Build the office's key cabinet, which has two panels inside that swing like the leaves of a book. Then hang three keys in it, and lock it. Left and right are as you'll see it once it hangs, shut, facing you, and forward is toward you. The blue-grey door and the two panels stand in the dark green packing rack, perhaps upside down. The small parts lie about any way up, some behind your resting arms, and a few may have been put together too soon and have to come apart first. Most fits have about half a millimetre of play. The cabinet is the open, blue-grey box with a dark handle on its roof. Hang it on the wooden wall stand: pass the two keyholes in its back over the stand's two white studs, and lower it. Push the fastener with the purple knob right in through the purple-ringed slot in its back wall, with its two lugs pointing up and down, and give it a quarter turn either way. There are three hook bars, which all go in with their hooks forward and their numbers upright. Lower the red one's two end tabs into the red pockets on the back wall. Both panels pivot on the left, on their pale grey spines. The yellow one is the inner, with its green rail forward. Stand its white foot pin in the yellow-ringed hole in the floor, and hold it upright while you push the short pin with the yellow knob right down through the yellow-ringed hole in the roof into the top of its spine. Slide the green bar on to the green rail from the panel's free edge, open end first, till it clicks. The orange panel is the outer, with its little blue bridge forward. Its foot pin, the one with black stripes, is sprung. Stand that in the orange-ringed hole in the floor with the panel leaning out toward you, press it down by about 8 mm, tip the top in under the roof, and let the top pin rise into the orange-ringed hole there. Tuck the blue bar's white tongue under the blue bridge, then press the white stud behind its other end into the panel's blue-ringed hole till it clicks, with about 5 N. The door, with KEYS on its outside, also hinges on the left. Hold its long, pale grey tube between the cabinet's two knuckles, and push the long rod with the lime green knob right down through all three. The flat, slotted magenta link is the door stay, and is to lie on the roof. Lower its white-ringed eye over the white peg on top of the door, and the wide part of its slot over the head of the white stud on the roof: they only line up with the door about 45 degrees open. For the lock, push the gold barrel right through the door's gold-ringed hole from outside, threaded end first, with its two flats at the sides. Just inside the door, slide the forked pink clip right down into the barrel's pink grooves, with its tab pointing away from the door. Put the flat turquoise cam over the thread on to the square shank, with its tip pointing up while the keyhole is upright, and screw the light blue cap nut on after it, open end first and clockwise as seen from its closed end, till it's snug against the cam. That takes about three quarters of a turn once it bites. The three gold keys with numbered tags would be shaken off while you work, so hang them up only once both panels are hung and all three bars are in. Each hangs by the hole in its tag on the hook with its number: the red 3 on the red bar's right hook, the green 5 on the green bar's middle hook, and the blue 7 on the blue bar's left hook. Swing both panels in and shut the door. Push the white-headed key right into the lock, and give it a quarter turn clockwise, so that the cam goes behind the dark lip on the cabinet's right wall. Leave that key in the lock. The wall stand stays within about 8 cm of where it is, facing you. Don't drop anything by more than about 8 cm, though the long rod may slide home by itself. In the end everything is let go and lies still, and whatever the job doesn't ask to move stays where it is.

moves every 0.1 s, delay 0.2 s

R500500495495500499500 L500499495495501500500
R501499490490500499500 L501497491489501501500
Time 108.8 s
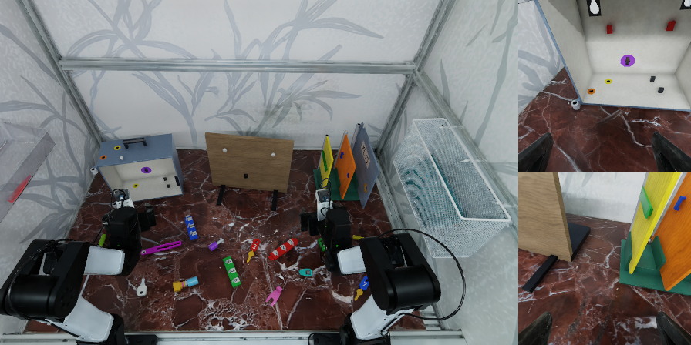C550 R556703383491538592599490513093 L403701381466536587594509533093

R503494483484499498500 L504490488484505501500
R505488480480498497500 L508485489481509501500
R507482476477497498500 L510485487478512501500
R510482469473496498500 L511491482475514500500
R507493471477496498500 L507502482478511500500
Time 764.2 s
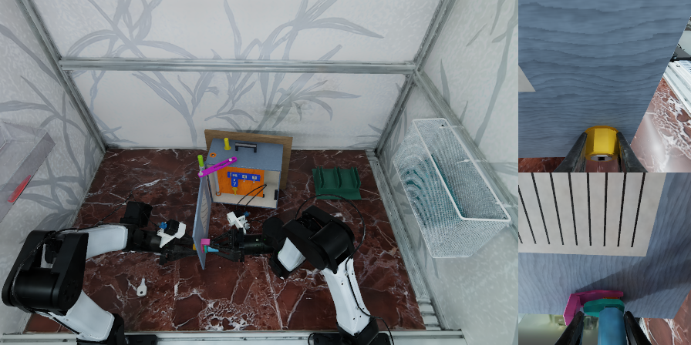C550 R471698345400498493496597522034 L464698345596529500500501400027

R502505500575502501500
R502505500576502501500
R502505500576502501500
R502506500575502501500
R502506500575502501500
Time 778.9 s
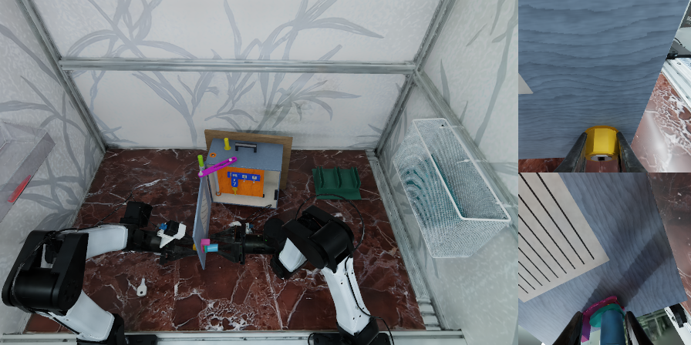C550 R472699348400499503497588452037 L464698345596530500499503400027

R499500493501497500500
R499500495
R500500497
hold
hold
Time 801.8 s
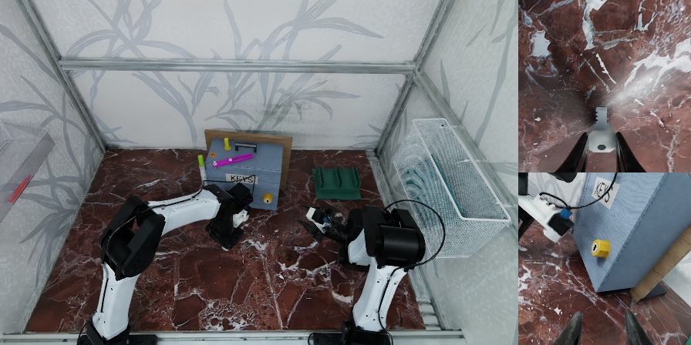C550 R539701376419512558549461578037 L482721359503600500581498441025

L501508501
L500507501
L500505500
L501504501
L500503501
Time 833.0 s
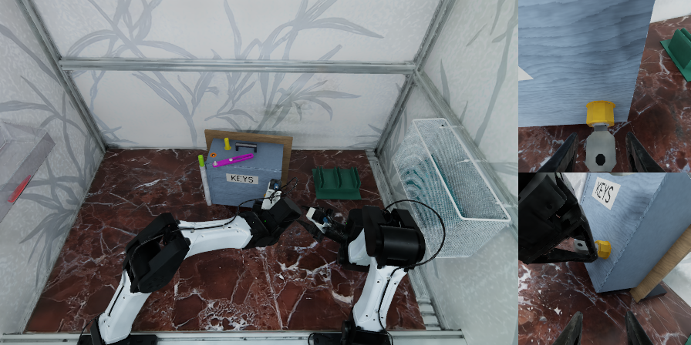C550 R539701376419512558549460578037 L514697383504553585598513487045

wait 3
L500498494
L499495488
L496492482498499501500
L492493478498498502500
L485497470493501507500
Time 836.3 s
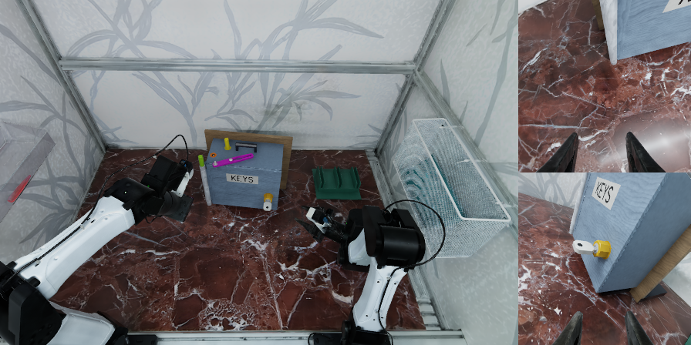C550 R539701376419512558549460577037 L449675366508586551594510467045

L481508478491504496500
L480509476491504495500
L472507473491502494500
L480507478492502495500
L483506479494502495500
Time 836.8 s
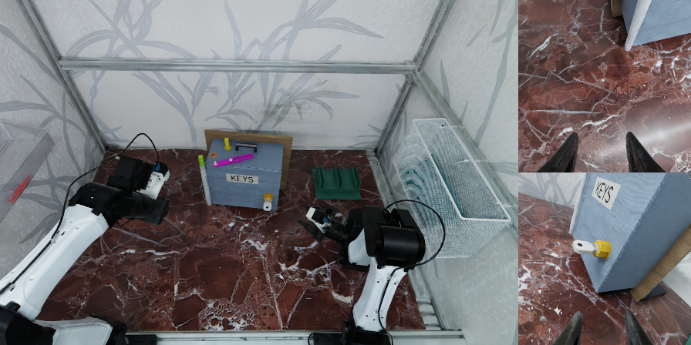C550 R539701376419512558549460577037 L433672361509586550596507471045

L484509479494502495500
L480508479494500494500
L483506481495500495500
L496508486495502495500
L500511488495502495500
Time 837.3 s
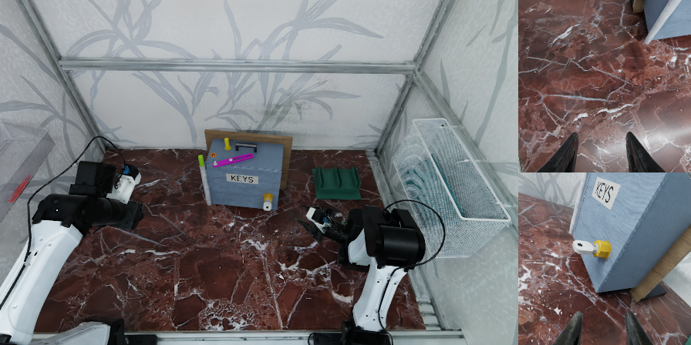C550 R539701376419512558549460577037 L420668355508585553597505478045

L500512489494502495500
L497511489495500495500
L498509491495500495500
L501510491496501495500
L502510492495501495500
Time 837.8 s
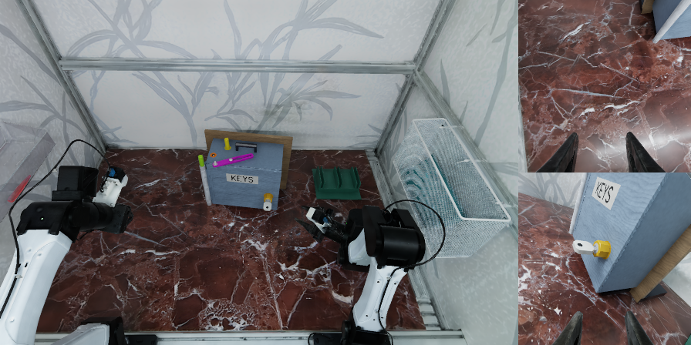C550 R539701376419512558549460577037 L416667352506584554598505481045

L502510493495501495500
L501510493496501495500
L503510494496502495500
L506511495495503495500
L509511497495504495500
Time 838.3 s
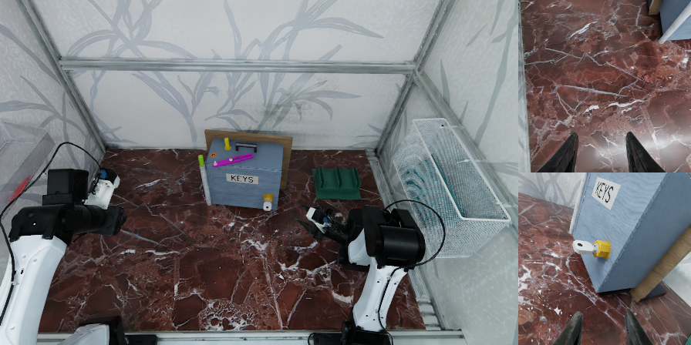C550 R539701376419512558549460577037 L412666351504583556599505485045

L510512498494503495500
L509512498495503495500
L509512498494503495500
L508511498495503495500
L506509499496502496500
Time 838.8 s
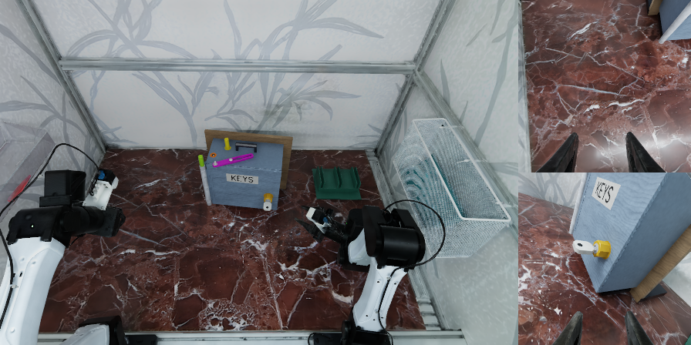C550 R539701376419512558549460577037 L413667350506583555598504483045

L504505499498501498500
L501501499
hold
hold
hold
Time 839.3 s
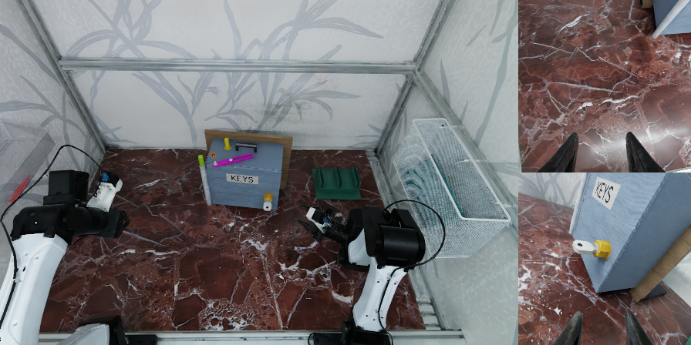C550 R539701376419512558549460577037 L415669350510585551598500481045

hold
hold
hold
hold
hold
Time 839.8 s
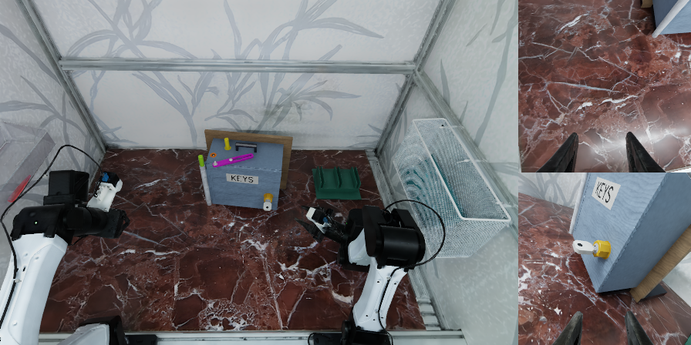C550 R539701376419512558549460577037 L415669350510585551598500481045

hold
hold
hold
hold
hold
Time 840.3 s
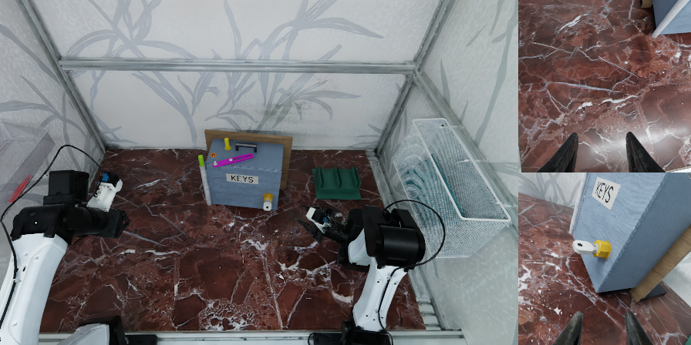C550 R539701376419512558549460577037 L415669350510585551598500481045

done
